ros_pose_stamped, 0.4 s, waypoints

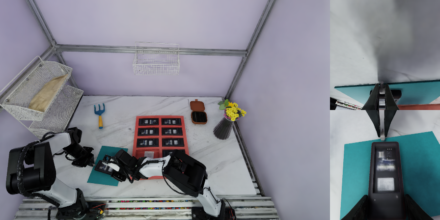R 188 192 21, 16 68 -72, 97 -24 -1, 55. L 215 328 20, -8 -25 -96, 98 -22 -2, 9. Camera -98 -54 862, 65 0 -76, 3 -100 3
right_pose: {position: {x: 0.1883, y: 0.1916, z: 0.0207}, orientation: {x: -0.730, y: -0.572, z: -0.292, w: 0.235}}
right_gripper: {position: 0.0547}
left_pose: {position: {x: 0.2146, y: 0.3284, z: 0.0200}, orientation: {x: 0.772, y: 0.621, z: -0.111, w: 0.073}}
left_gripper: {position: 0.0089}

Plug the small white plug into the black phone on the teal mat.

right_pose: {position: {x: 0.1886, y: 0.1915, z: 0.0205}, orientation: {x: -0.730, y: -0.572, z: -0.292, w: 0.235}}
right_gripper: {position: 0.0395}
left_pose: {position: {x: 0.2163, y: 0.3314, z: 0.0217}, orientation: {x: 0.774, y: 0.621, z: -0.099, w: 0.073}}
left_gripper: {position: 0.0000}
